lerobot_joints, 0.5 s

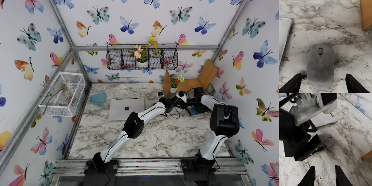R joints -8 110 74 -38 -58 -70, 405 -216 128, 27 83 -49, 95 -32 -2, 34. L joints -53 152 144 -63 -33 -57, 414 -102 74, 61 11 -79, 16 -99 -2, 75. Camera -119 65 884, 64 -1 -77, -1 -100 0
{"right_j1.pos": -8.1, "right_j2.pos": 109.8, "right_j3.pos": 74.3, "right_j4.pos": -38.4, "right_j5.pos": -58.4, "right_j6.pos": -69.7, "right_grip.pos": 37, "left_j1.pos": -52.8, "left_j2.pos": 151.9, "left_j3.pos": 143.8, "left_j4.pos": -62.8, "left_j5.pos": -32.6, "left_j6.pos": -57.2, "left_grip.pos": 81}

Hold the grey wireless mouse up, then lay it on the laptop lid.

{"right_j1.pos": -7.6, "right_j2.pos": 109.4, "right_j3.pos": 73.7, "right_j4.pos": -37.4, "right_j5.pos": -58.3, "right_j6.pos": -69.0, "right_grip.pos": 37, "left_j1.pos": -52.6, "left_j2.pos": 151.6, "left_j3.pos": 143.3, "left_j4.pos": -63.2, "left_j5.pos": -32.9, "left_j6.pos": -58.1, "left_grip.pos": 82}
